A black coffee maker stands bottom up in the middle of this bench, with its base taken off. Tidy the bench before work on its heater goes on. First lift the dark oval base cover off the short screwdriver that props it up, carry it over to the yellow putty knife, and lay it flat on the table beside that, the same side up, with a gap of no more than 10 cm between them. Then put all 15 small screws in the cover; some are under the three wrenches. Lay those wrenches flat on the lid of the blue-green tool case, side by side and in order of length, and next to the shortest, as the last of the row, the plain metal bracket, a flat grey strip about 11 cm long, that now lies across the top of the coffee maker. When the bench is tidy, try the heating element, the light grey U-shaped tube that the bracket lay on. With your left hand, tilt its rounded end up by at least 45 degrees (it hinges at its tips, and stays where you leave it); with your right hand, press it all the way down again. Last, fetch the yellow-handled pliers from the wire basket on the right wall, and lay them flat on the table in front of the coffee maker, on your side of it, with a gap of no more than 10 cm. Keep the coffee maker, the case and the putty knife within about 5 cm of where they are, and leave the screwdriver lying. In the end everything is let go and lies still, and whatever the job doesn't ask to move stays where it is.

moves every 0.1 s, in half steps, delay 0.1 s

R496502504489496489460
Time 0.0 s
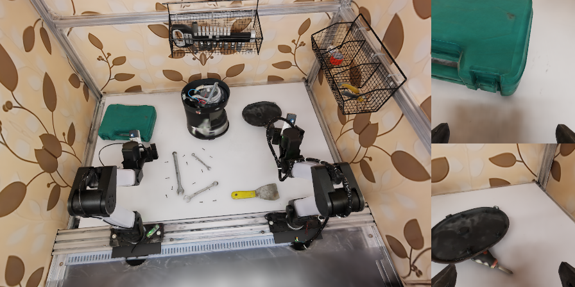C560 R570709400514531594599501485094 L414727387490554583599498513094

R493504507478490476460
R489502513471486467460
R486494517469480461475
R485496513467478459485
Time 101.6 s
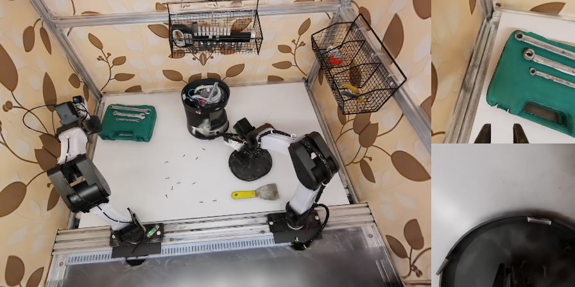C560 R522736372477597510565507575004 L369697398481571568597501525019

R497492516511494509496
R497486516509496509514
R494480518509496509514
R495480516509498507511
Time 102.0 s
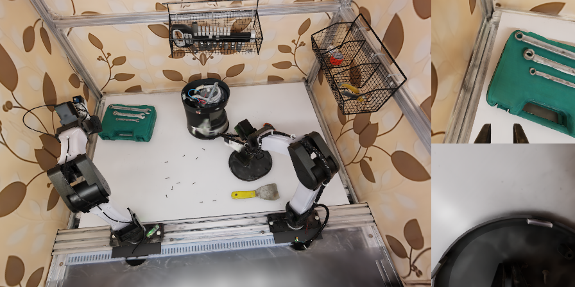C560 R522737372475596512564507576017 L369697398481571568597501525019

R495480514507498507500
R497480512507498507500
R497480512505498507500
R497480510506498505500
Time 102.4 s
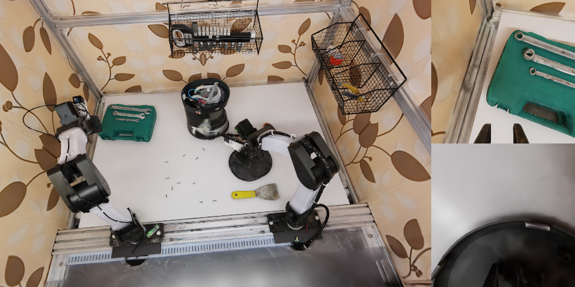C560 R522737373474596513564507577017 L369697398481571568597501525019

R495482508506498505500
R495482506506498505500
R495486506
R498494504
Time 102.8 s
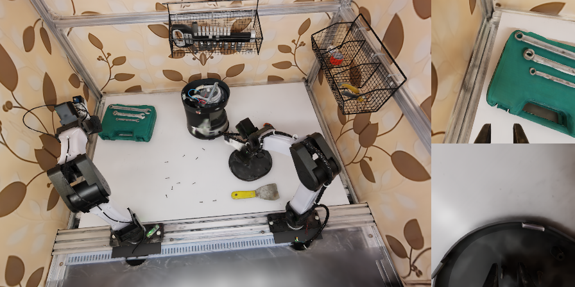C560 R521735374472595514563507577017 L369697398481571568597501525019

hold
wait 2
R498472502502500500509
R496444500502498502509
R472438498506492505505
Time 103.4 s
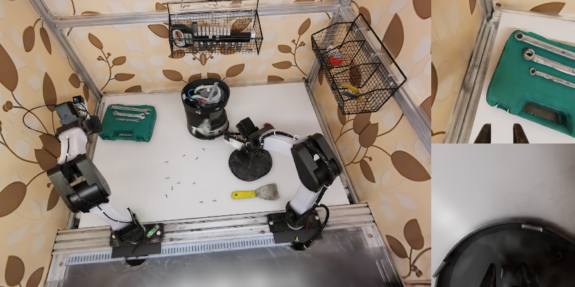C560 R521734374472595515563507578023 L369697398481571568597501525019

R450442494509488509500
R432474494509486509500
R420498495507484509500
R412506516511488511500
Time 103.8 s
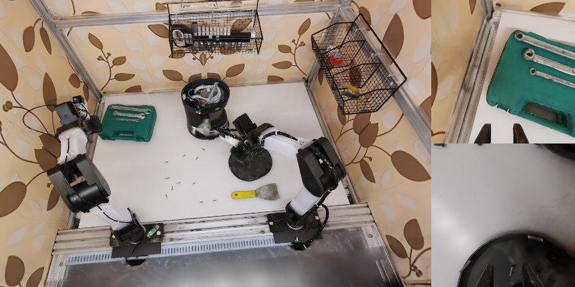C560 R514726374466592519557504582026 L369697398481571568597501525019

R409510532513490511500
R406514538513490511500
R406512538515490513500
R406510540517490514500
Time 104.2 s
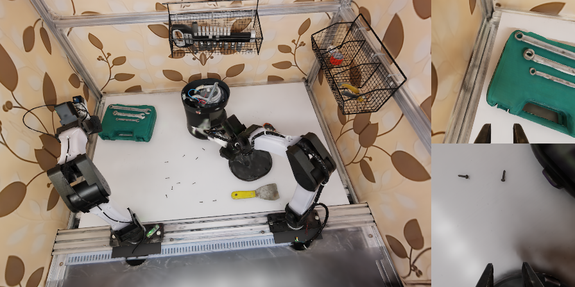C560 R502727377460589521550502586026 L369697398481571568597501525019

R408510540517490514500
R412508542515490511500
R420508545515490511500
R443508533511494507500
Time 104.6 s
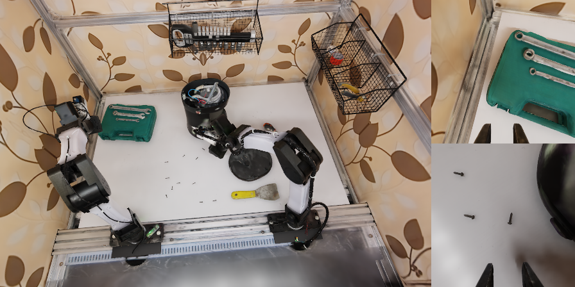C560 R489728382454585525545499589026 L369697398481571568597501525019

R455518528511492507500
R463526527510492505500
R468526523508492505500
R472532518506494503500
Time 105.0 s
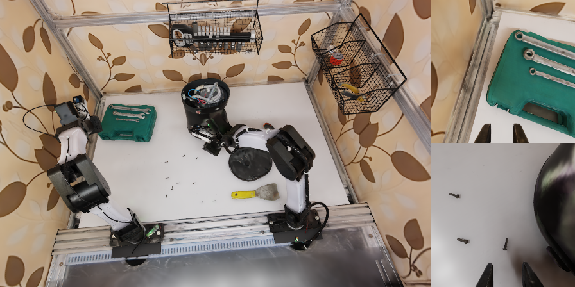C560 R484730387450582528543495590026 L369697398481571568597501525019

R479530512504496502500
R481532512
R485528509
R488528505
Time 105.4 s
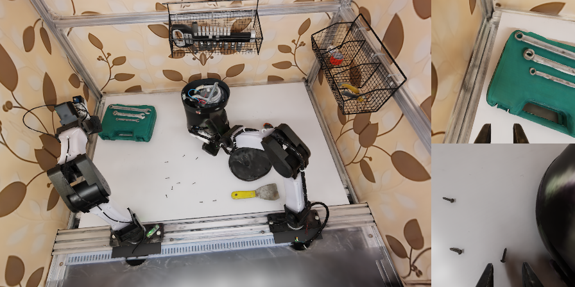C560 R482733388449581528541494591026 L369697398481571568597501525019

R490528505
R492534503
R494536501
R496538500
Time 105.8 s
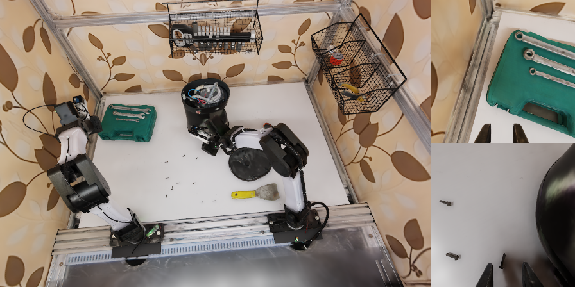C560 R481734389448580529541494591026 L369697398481571568597501525019

R496540498
R498538496
R501536494
R501534492
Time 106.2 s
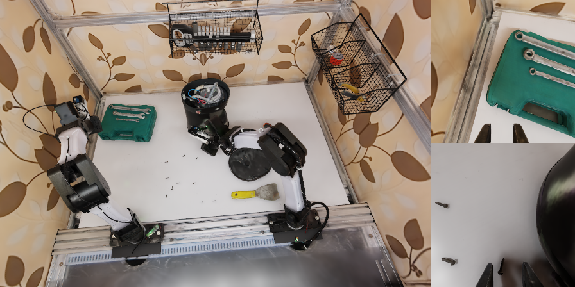C560 R481735390448580529541493591026 L369697398481571568597501525019

R501532492
R503532492
R503532492
R503530492
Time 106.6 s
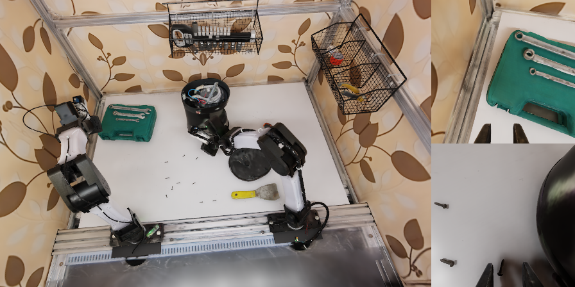C560 R481736390448580529541494591026 L369697398481571568597501525019

R501518494
R498506498
hold
hold
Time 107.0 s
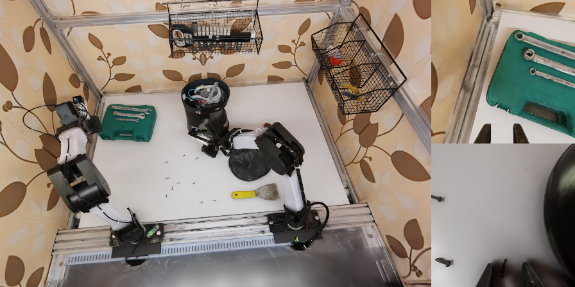C560 R481738389449581528541494591026 L369697398481571568597501525019

hold
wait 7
R502502498500502500474
R500502498500502500474
R502502500500502500491
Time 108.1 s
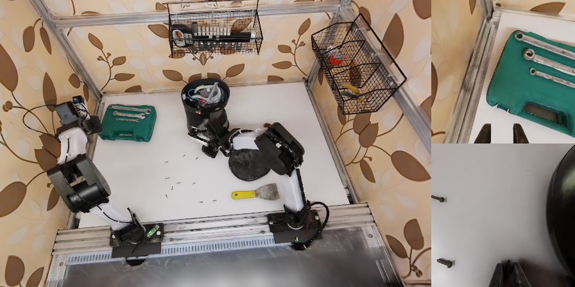C560 R481738389448581528540494591007 L369697398481571568597501525019

hold
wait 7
R502474498
R502446498
R509424491499498494496
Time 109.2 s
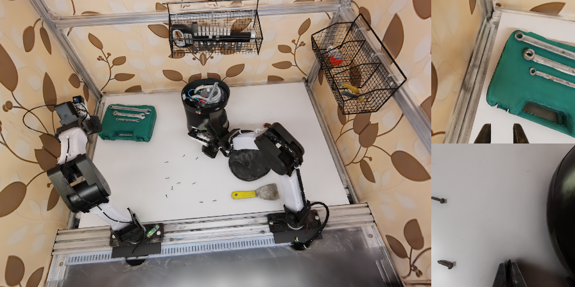C560 R481738389448581528541495591004 L369697398481571568597501525019

R511402485499496492496
R519400472503494494496
R524408458506492497496
R540432453507490495496
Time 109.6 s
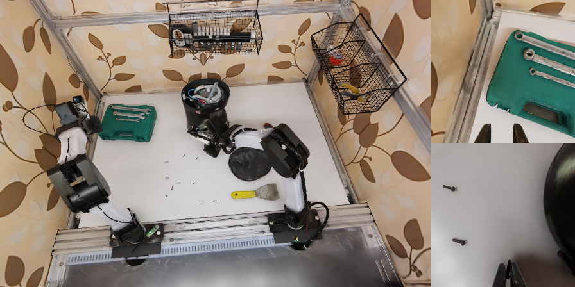C560 R484732385454585525541495591004 L369697398481571568597501525019

R558458453505488490496
R569472468503488490496
R576472483503488490496
R577466495505488492496
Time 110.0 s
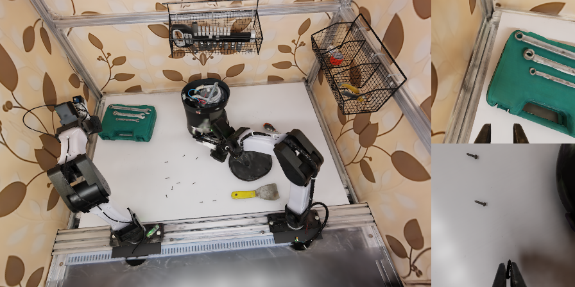C560 R495730377460589521537494593004 L369697398481571568597501525019

R576462499507488495496
R575464495505486494496
R575468491505484494496
R573470490503482494496
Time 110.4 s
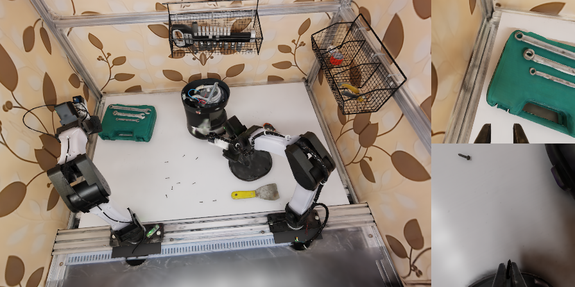C560 R509729377466592521535492593004 L369697398481571568597501525019

R573472486502482496496
R545472490502484500496
R539480489502484500496
R531486493502484500496
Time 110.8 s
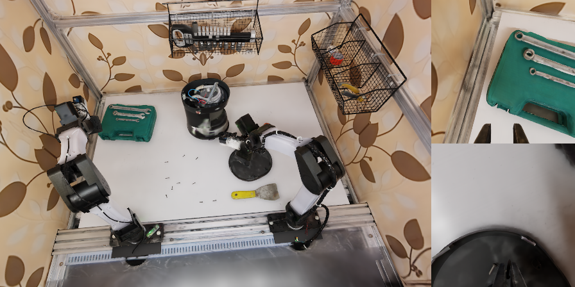C560 R520729376470593519532492594004 L369697398481571568597501525019

R533490491502486500496
R522484496504488502496
R508486499506488505496
R496488502505490507496
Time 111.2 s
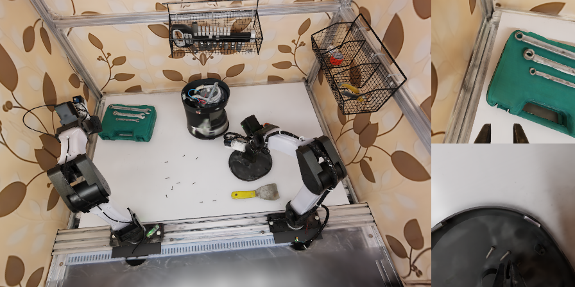C560 R525732374473595516528493596004 L369697398481571568597501525019

R496494504505492507496
R493494507507492507496
R491496509507492507496
R491498511505492507496
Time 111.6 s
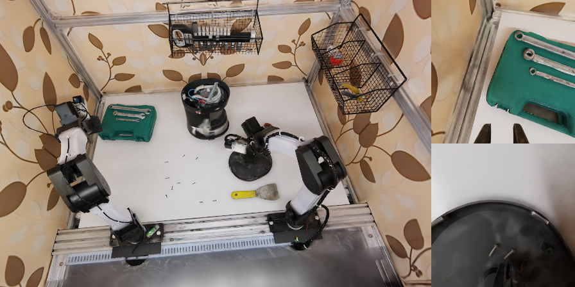C560 R526734373473595515527493596004 L369697398481571568597501525019

R493500511505494507496
R493502509504494504496
R493496509504494504514
R491490509503494506514
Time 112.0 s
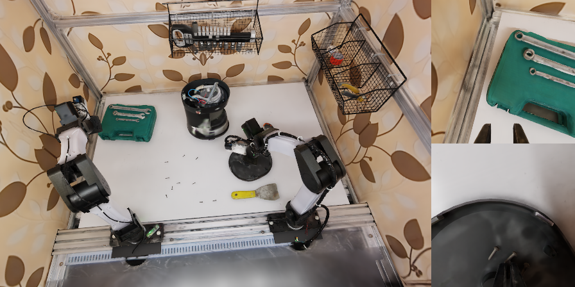C560 R526736373473595515526492596005 L369697398481571568597501525019

R491488511505496507511
R491486511505496507500
R493486509505496507500
R493488507503496506500
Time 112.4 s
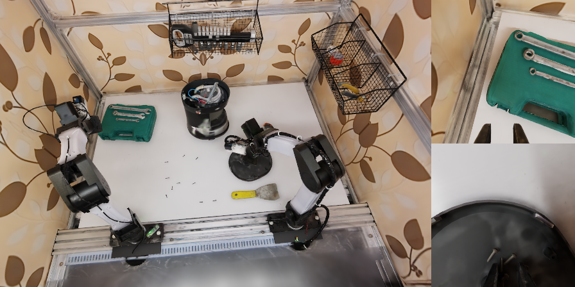C560 R526736374473595515525492596017 L369697398481571568597501525019

R493488505504496504500
R494488503
R494490503
R495490506
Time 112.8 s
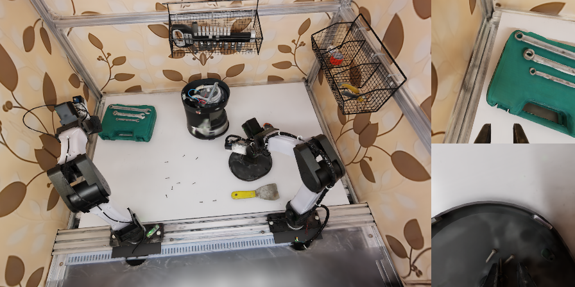C560 R526736374471595515524492597017 L369697398481571568597501525019

R495490506
R495490506
R497490506
R497492506
R498494504
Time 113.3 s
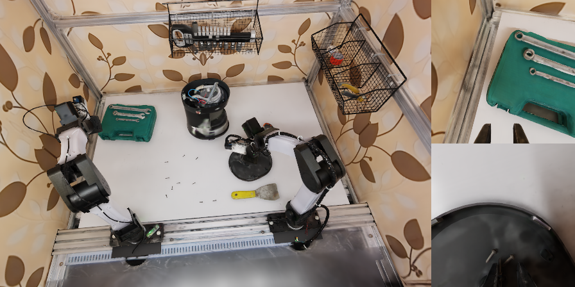C560 R525735374470594516524491597017 L369697398481571568597501525019

hold
hold
hold
R500474496498500498509
R499446494498500498509
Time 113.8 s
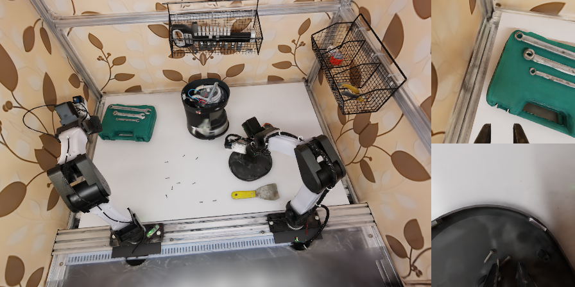C560 R525735375470594516524491597019 L369697398481571568597501525019

R486440473497498494505
R475452448493494487500
R469486419488494481500
R474508411484496477500
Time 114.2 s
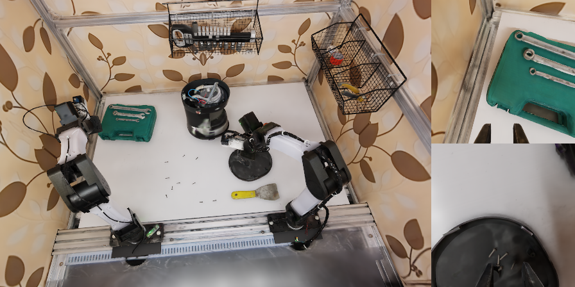C560 R520724373469593518519488597026 L369697398481571568597501525019

R477512416486500475500
R477508422488502477500
R474506427492502477500
R474506429492504477500
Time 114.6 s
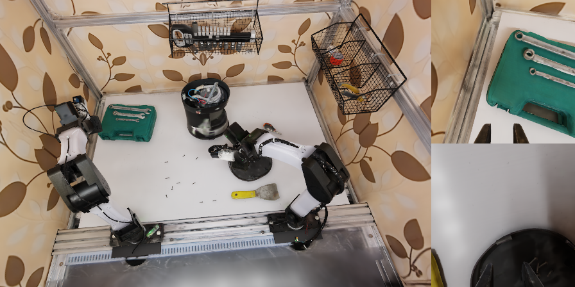C560 R512724358477597510511492599026 L369697398481571568597501525019

R476514430492504477500
R476522430490504475500
R478534430490502473500
R478540432490502473500
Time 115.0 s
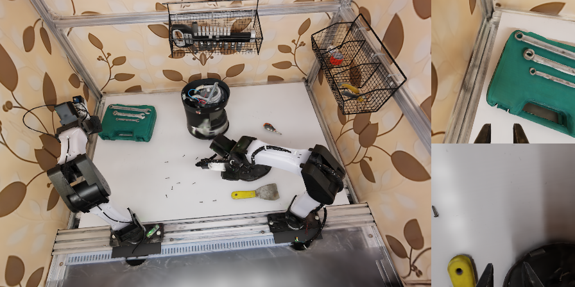C560 R505723348481598507507494600026 L369697398481571568597501525019

R478538434492502473500
R478536436492502475500
R479536440494502475500
R483536444494502475500
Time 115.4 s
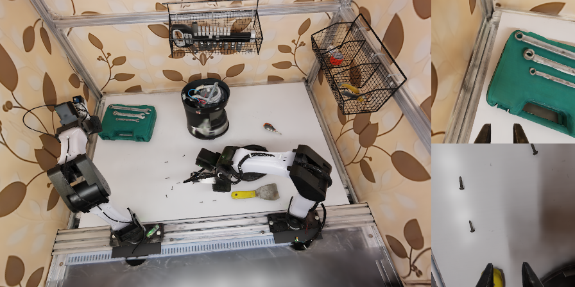C560 R497726335489599502502498600026 L369697398481571568597501525019

R490544453494502475500
R497546464496504478500
R508542477498504482500
R511542485499504484500
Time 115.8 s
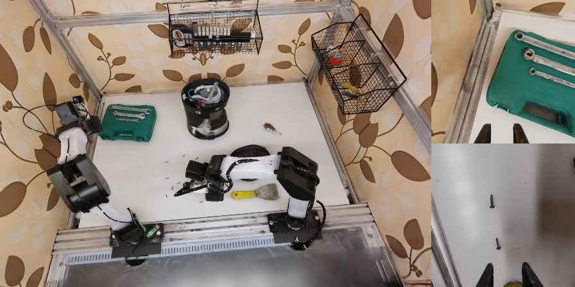C560 R493730329494600500500500600026 L369697398481571568597501525019

R513542493501504486500
R511548493501504488500
R512542495501502488500
R516542495501502488500
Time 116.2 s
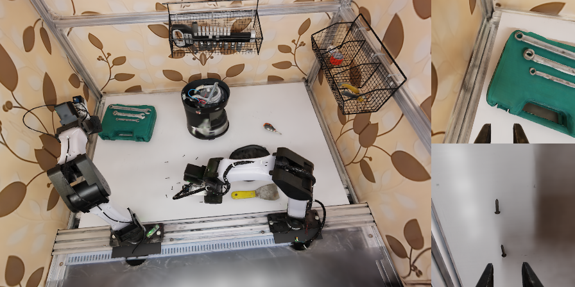C560 R492732328495600499501501600026 L369697398481571568597501525019

R520546496501502486500
R522550496499502486500
R525552494499502486500
R525550494501502486500
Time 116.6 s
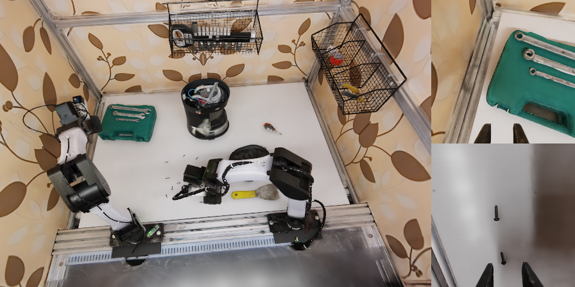C560 R491734328495600499501501600026 L369697398481571568597501525019

R522542496501502486500
R522538496501502486500
R522534496501502486500
R522532496501502486500
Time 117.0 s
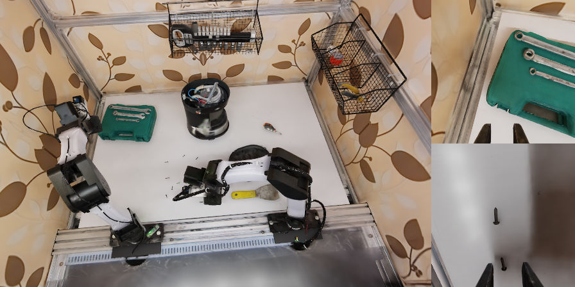C560 R491736328494600499501501600026 L369697398481571568597501525019

R524532496499502486500
R525532494499502486500
R523528494499500488500
R516518497501500492500
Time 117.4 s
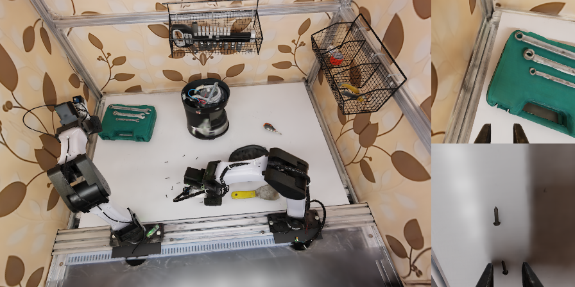C560 R493739327499600498502502600026 L369697398481571568597501525019

R506506501
R506504501
R506504501
R506504501
R506504501
R506504501
R506504501
R504504500
R504504500
R504504500
R504504500
R504504500500500498474
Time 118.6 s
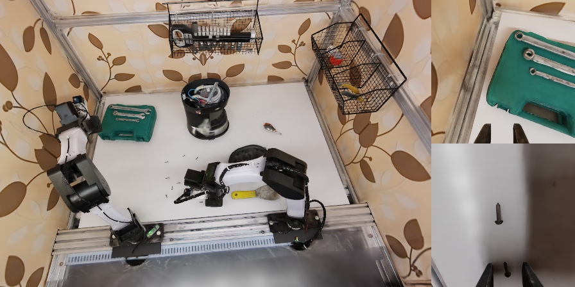C560 R494739327499600499502501600026 L369697398481571568597501525019

R504504500500500498474
R504502498498500498491
R502498500
hold
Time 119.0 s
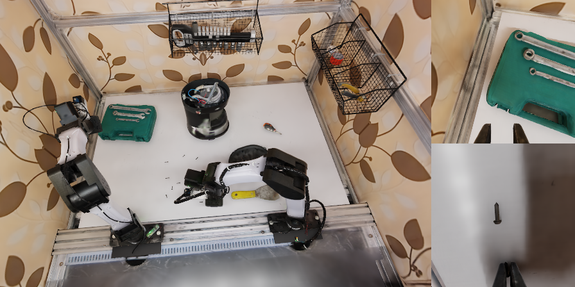C560 R494739327500600500502500600004 L369697398481571568597501525019

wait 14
R502468498
R502440498
R505418512502494502497
R504404526503490508497
R520416548503486510497
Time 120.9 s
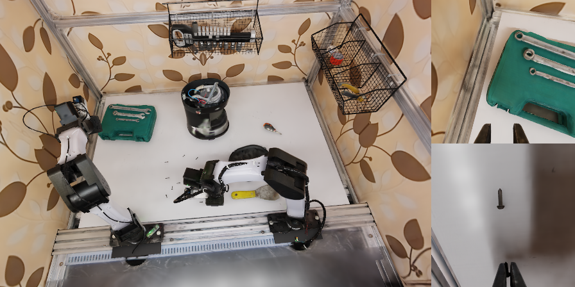C560 R496734328504600498501502600004 L369697398481571568597501525019

R531434563503482510497
R538456572503480508497
R538468574503476508497
R538474574505474510497
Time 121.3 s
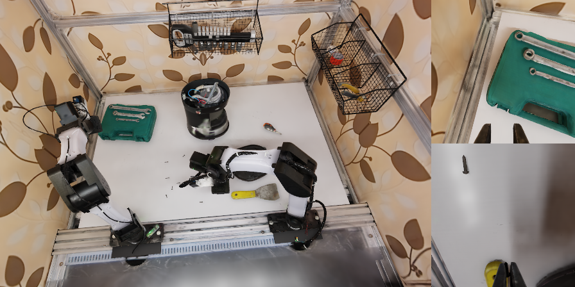C560 R502729338505600497497503600004 L369697398481571568597501525019

R540474574507474511497
R542476572507474511497
R540476574507472511497
R540478574507472511497
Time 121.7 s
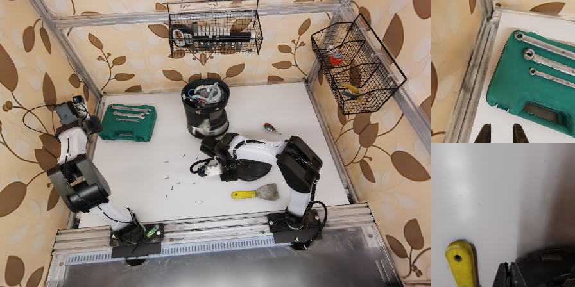C560 R509728349504600497491504599004 L369697398481571568597501525019

R539478576507472509497
R536478575509472509497
R533478577509472509497
R517478558509476509497
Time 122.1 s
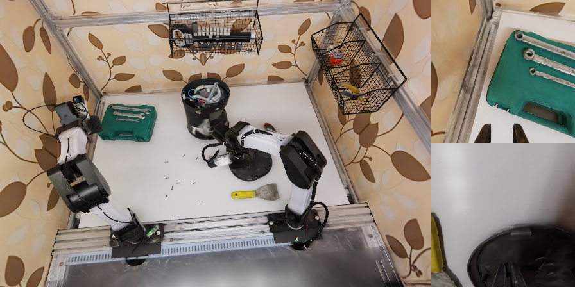C560 R519728361503600497482504598004 L369697398481571568597501525019

R513490553507478507497
R514500549505480507497
R514504549505482507497
R506498543507486507497
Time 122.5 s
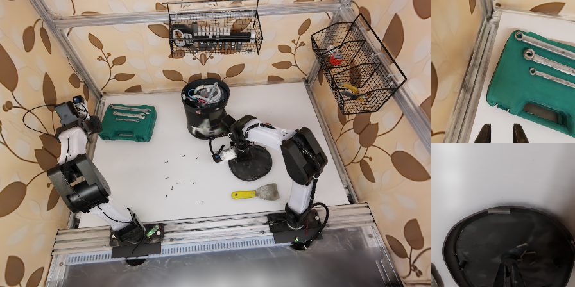C560 R524729367504600496475505597004 L369697398481571568597501525019

R493500534509486509497
R486504527509488509497
R486510523509490509497
R488512519507492507497
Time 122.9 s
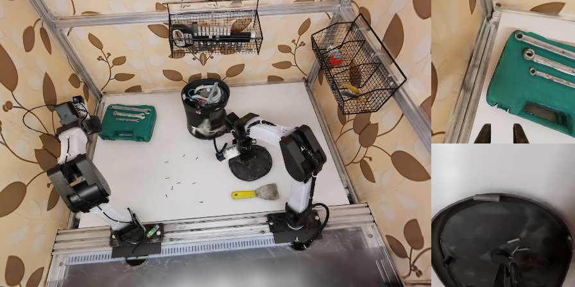C560 R524730370503600497472504596004 L369697398481571568597501525019

R489514515507492507497
R493516511506492505497
R493516511506494505497
R495514512506494505497
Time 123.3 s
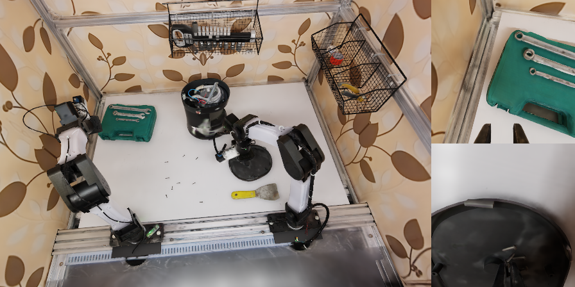C560 R524733370502600497469503595004 L369697398481571568597501525019

R493508511505496507515
R495502512506496505515
R495498512506498505511
R495498510506498505500
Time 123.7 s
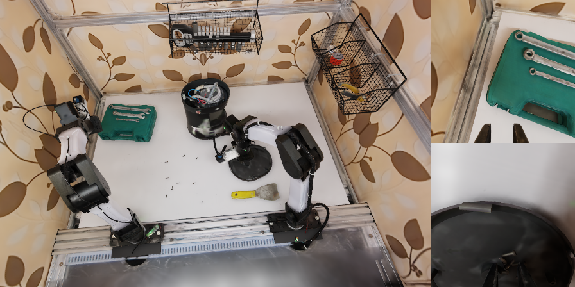C560 R524735371502600497468503595017 L369697398481571568597501525019

R495496510506498505500
R495496510506498505500
R495496508506498505500
R498496504
